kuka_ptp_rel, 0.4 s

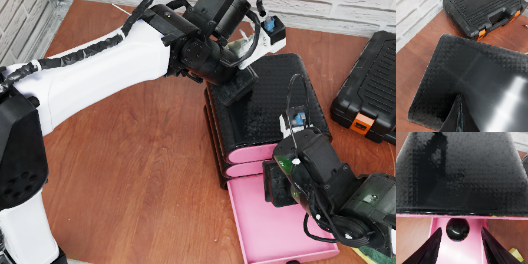R joints 56 73 45 -23 24 24, 247 -72 145, 65 24 -72, 37 -93 2, 61. L joints -33 101 88 -40 12 16, 368 15 201, 37 -50 -79, -80 -60 0, 0. Camera -101 24 766, 53 9 -84, 18 -98 1

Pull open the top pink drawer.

R: PTP_REL {A1 0.07, A2 -0.03, A3 -0.14, A4 0.31, A5 0.09, A6 0.25}
R: GRIP(60.1)
L: PTP_REL {A1 0.05, A2 0.13, A3 0.25, A4 -0.33, A5 0.17, A6 0.29}
